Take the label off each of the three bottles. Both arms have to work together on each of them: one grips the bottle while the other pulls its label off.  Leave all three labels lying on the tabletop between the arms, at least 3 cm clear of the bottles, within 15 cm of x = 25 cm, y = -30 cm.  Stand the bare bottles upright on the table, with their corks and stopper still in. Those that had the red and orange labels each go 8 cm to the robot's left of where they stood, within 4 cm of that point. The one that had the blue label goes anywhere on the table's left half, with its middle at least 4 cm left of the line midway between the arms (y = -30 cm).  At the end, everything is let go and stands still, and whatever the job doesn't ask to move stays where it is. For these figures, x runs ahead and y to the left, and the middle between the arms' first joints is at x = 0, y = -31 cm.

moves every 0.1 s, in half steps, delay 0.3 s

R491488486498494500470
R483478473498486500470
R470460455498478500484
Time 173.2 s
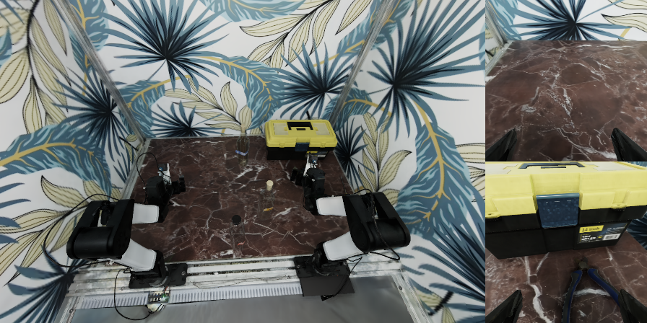C552 R580675383516535592599499484094 L421680375492541591600500509094

R461454442496470500500
R451460432492464500500
R441470423488458497500
R438486419484454497500
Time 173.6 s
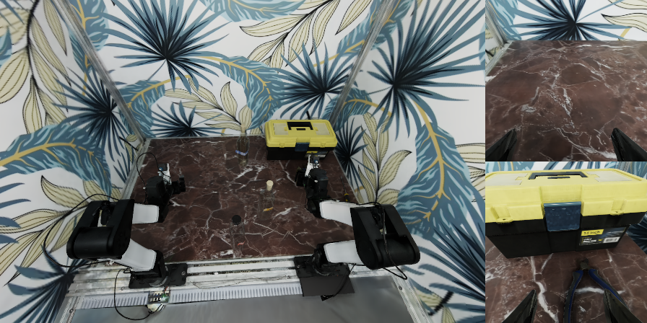C552 R578669379511534594599500488064 L421680375492541591600500509094

R436496419482454495500
R447512434480462495500
R445508435480462495500
R445498433484460495500
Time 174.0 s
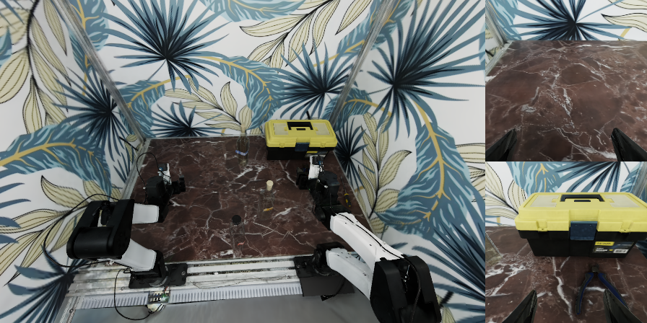C552 R572657369494530595600501506064 L421680375492541591600500509094

R449482438490462498500
R449464436494462498500
R445464431494462498500
R447466432492462498500
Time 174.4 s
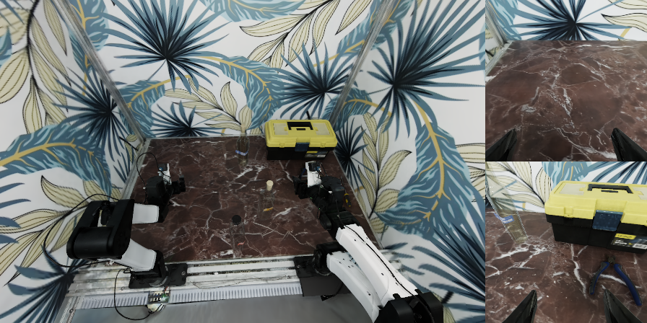C552 R565657360478536591597501523064 L421680375492541591600500509094

R445472427492462498500
R447470426492464496500
R445472423492464496500
R445474423492464496500
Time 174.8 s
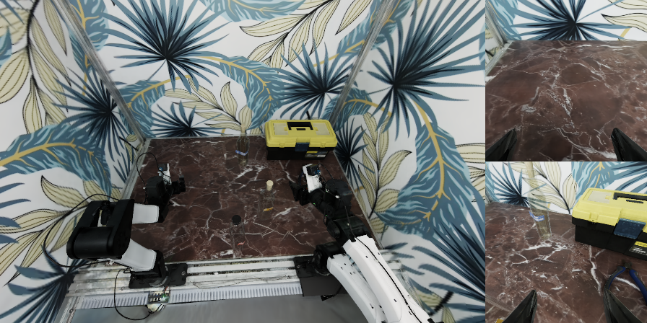C552 R558650350463536586592501539064 L421680375492541591600500509094

R447474424492466496500
R449476426494468496500
R451476430494472496500
R455476434496478496500
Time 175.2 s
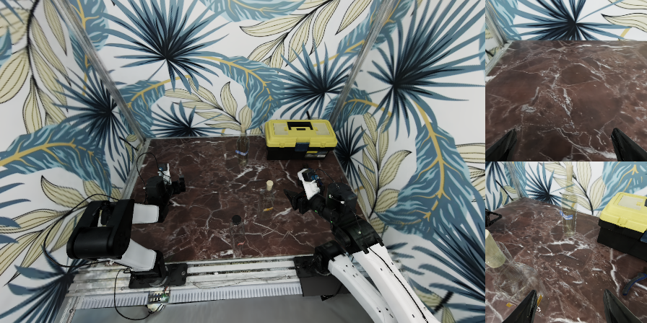C552 R548645339447538576582501557064 L421680375492541591600500509094

R459476440496482498500
R460476446496486498500
R462476452496490498500
R460478458496490496500
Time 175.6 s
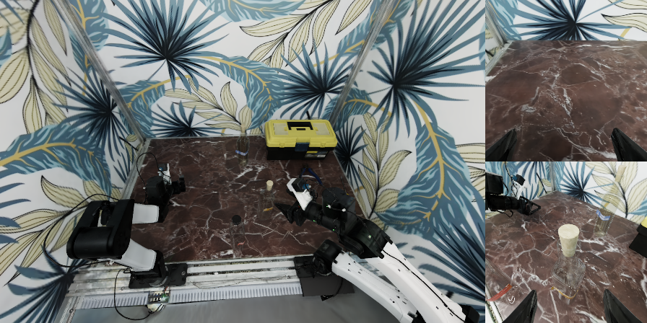C552 R537642326431541560566501575064 L421680375492541591600500509094

R460476460498490496500
R458474460498490498500
R460474464500492500500
R463474468500492502500
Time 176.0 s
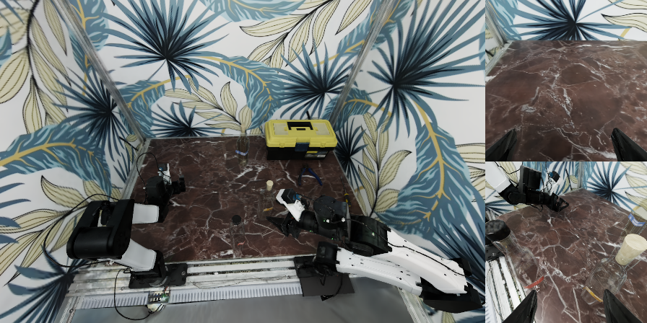C552 R528640315424544547553501585064 L421680375492541591600500509094

R467474476500496504500
R469470479500496506500
R471466481500496508500
R480468491500500508500
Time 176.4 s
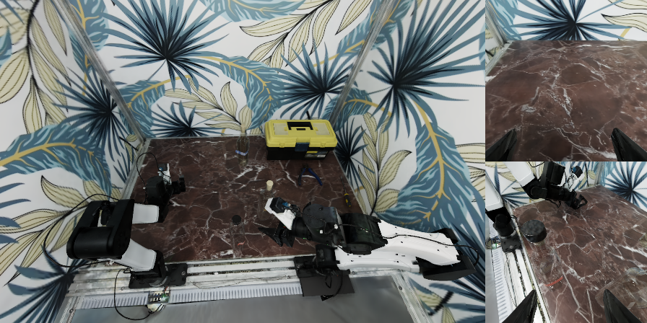C552 R520639307421548538543499590064 L421680375492541591600500509094

R482468493500500510500
R484468493500500510500
R482468491502498510500
R480468491502498508500
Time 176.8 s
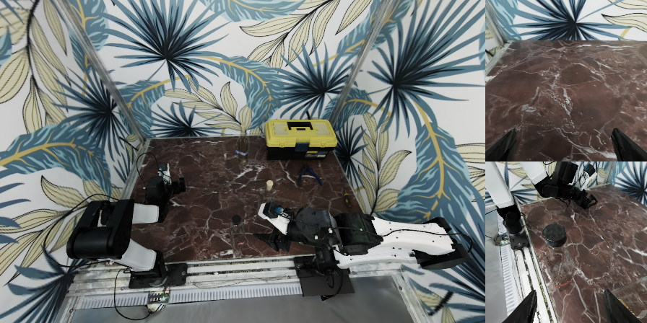C552 R516639303420550534539499592064 L421680375492541591600500509094

R482468491502498508500
R482470491500498508500
R484470493500500510500
R488472497500502510500
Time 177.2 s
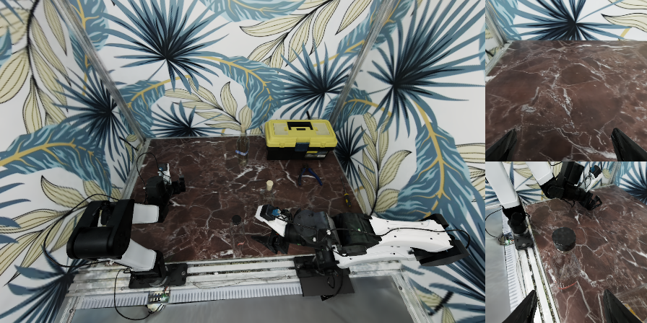C552 R514638301419550531536499593064 L421680375492541591600500509094

R492472500500502510500
R494470504500504510500
R496470504500504510500
R496472504500504510500
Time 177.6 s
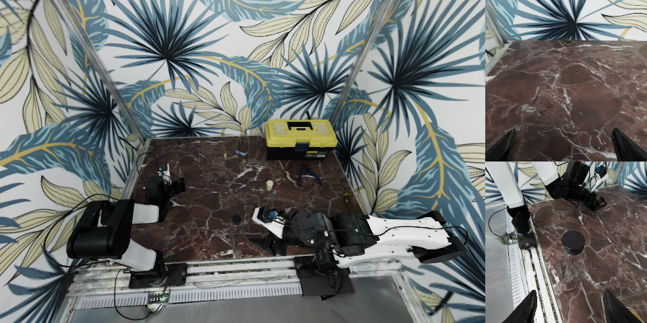C552 R513638300419551530534499594064 L421680375492541591600500509094

R496474504502504510500
R496478504502502508500
R498484502502502506500
R500490502
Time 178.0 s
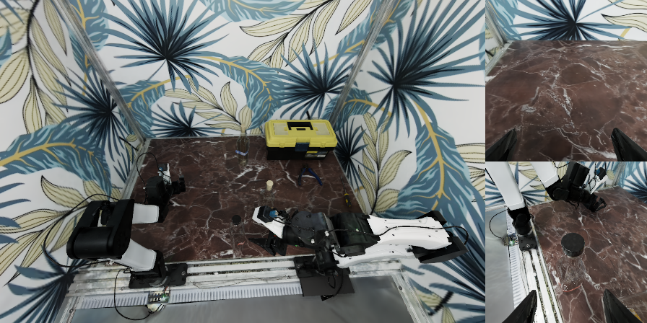C552 R512637300418550530534500594064 L421680375492541591600500509094

R500496502
hold
hold
hold
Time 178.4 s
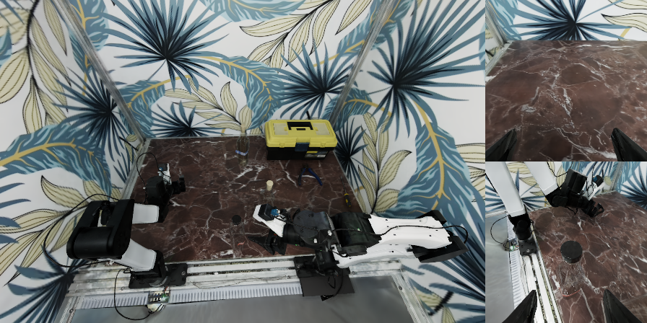C552 R512634300417547531535500594064 L421680375492541591600500509094

R480520509
R459540520
R459544516
R453556514498494494500
R452542508500492498500
R449538512500492498500
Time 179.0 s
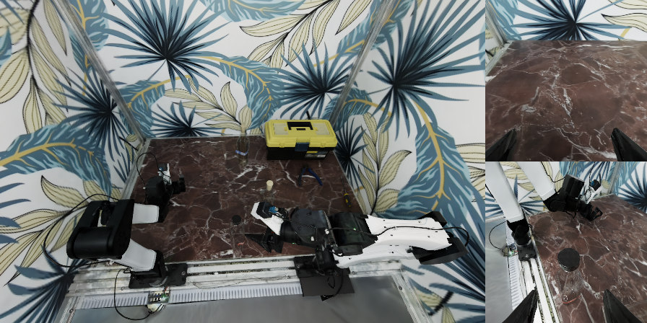C552 R509635303417545533538501593064 L421680375492541591600500509094

R460534506500492498500
R468530505500492500492
R474528503500492500492
R476530503500494498500
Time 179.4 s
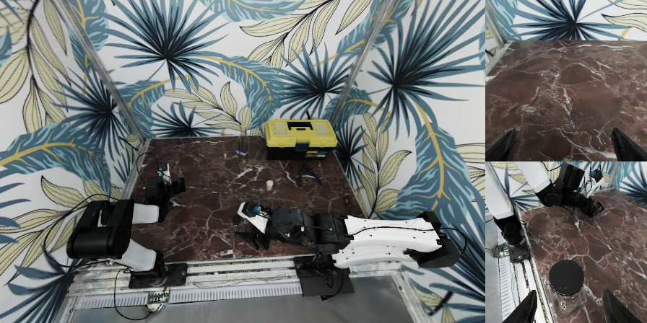C552 R502641306419548534538500592064 L421680375492541591600500509094

R478532501500494496500
R482532501500494496500
R486534501500494494493
R488534501500494494493
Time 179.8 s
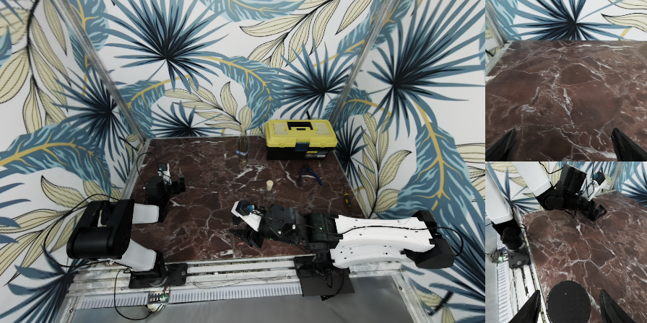C552 R497643307418546533538501593057 L421680375492541591600500509094

R488536499500494494500
R494534500500494494500
R498530498500494494500
R500528498500494492500
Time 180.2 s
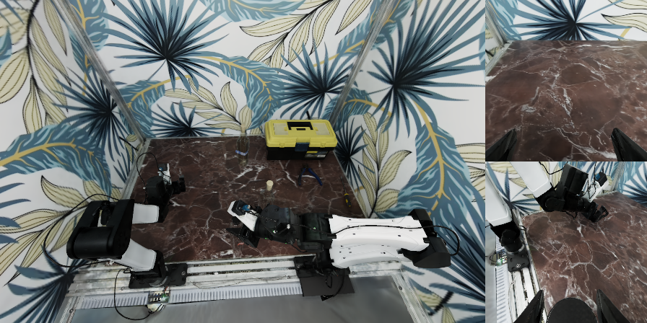C552 R495644307417546533537501593050 L421680375492541591600500509094

R500528496500494492500
R502528496500496492500
R502528498498496492500
R502524498498496494500
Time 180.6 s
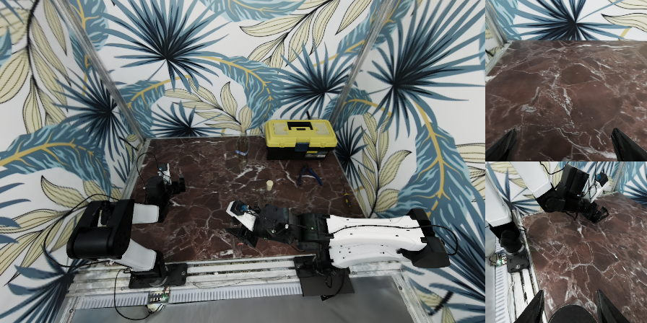C552 R494644308417545533537501593050 L421680375492541591600500509094

R502518498498496496500
R500510496
hold
hold
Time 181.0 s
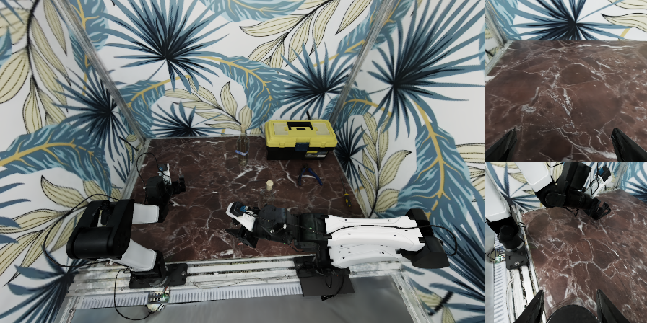C552 R494647308418547531536501593050 L421680375492541591600500509094

hold
hold
R500500502500502500460
R500500502500502500460
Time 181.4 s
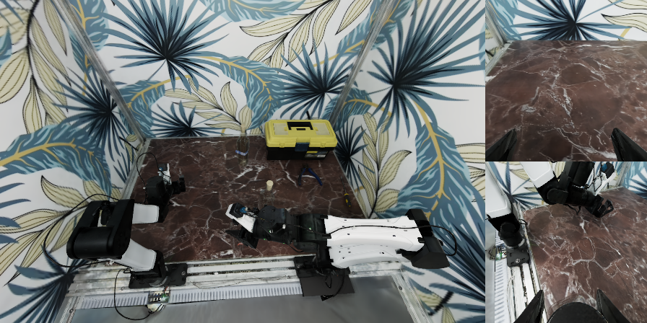C552 R494648307418548530535501594050 L421680375492541591600500509094

R500500502500502500468
R500500500500500500473
R500500500500500500473
R500500500500500500473
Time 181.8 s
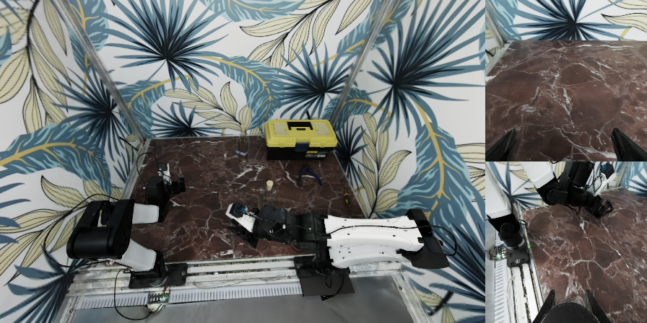C552 R494648307417548530535501594028 L421680375492541591600500509094

R492470502502502510490
R484440503505502520490
R482432505505502524490
R482410509505502526490 L512498497502504500460
R480386509505502530490 L524498495502510500460
R479376529507504528490 L539496490504516500460
R478368549509504530490 L551492486506520500460
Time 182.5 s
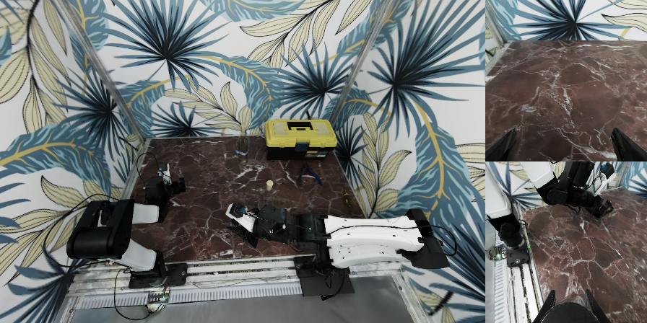C552 R494648307417548530535501594027 L421680375492541591600500509085

R479378575511504529490 L559486485510524500467
R478394585511504525490 L563478487512526501487
R479406565511498523490 L550474492514522501500
R477410561513496523490 L548474492514522501500
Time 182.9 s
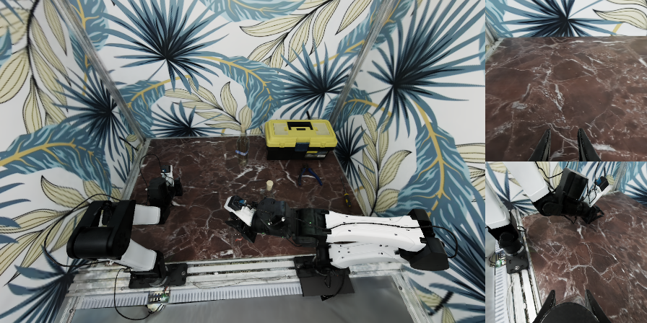C552 R493642312417546532537502593027 L425682373498543590600500503020

R477406563515494525490 L550474490514522501500
R475402567515494525490 L553476488514524501500
R474400579517496527490 L555474488514524501500
R472398581519496527490 L555474486514524499500
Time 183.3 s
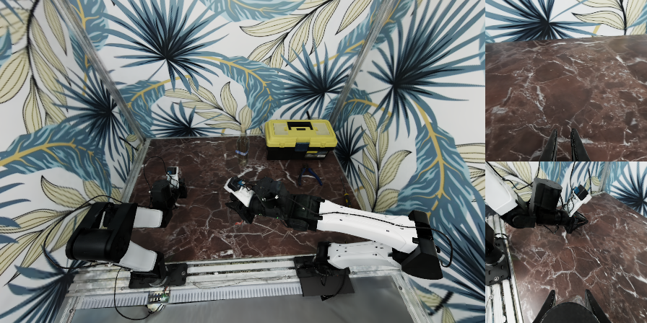C552 R493640325420548536542501591027 L433681372507540591600499492013

R470398579521494527490 L557474487514524499500
R468398583523494527490 L557476485514526499500
R468394587523494529490 L559476487514526499500
R468394587525496529490 L557476487514526499500
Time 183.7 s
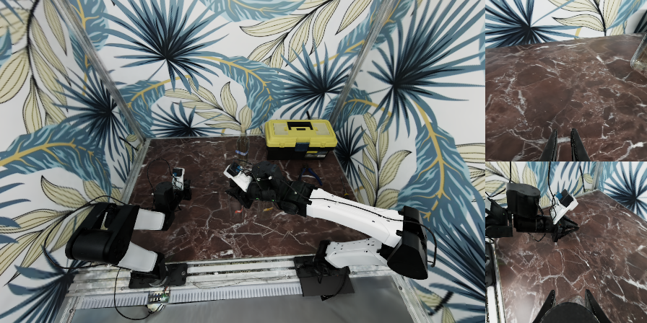C552 R492641338422550538545502589027 L441680370518537591598499481013

R468396589525496529490 L559478485512526499500
R468398589527496527490 L561482481512526499500
R468400581527494527490 L557486481510524498500
R470404585527496525490 L559488479510526498500
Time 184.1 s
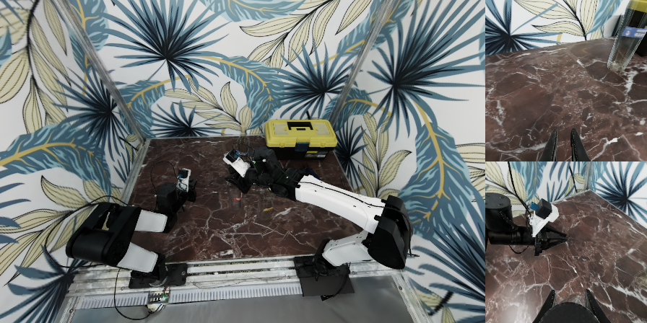C552 R491641352423551540547502588027 L449678368529533590595499470013

R472408587527496525490 L561490479510528496500
R473406573527494525490 L553492480508524498500
R473416569527494523490 L557492477510526496500
R473424563527494523490 L563490475512528497500
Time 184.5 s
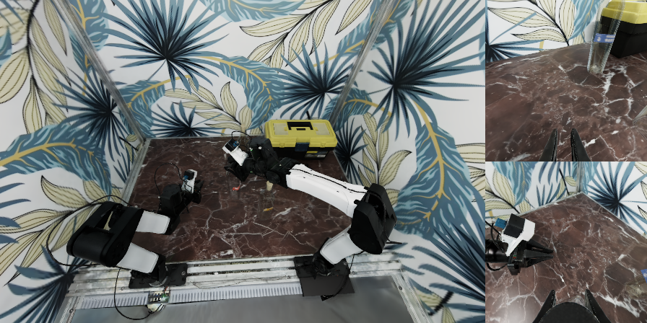C552 R489642365424550541549502587027 L458676366540529587591499459013

R472428549527494523490 L571492471512530495500
R476430533527494523490 L573490469512532495500
R477424519527494523490 L569486471514530495500
R477422513527492523490 L565484475514528493500
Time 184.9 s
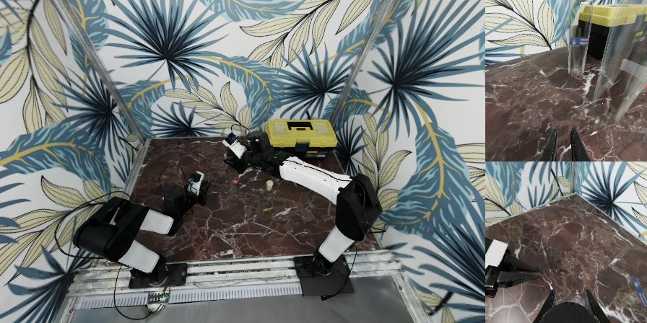C552 R488645374424550543550502587027 L467676363551526582585498447013

R484444507519494519490 L557486483512522495500
R490464502513494513490 L547484490512518495500
R492476500510494508490 L538478500512514495500
R492468502510496510490 L528480503510510494500
